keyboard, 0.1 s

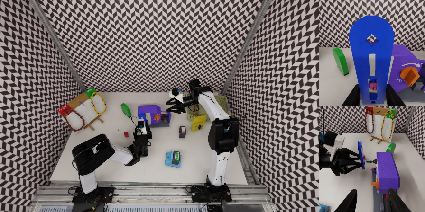R 50 640 515, -92 40 -1, -1 0 100, 48. L -102 741 463, -6 8 99, 100 -2 6, 35. Camera 878, 0 78 63, 100 0 0

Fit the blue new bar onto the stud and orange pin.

L> x11
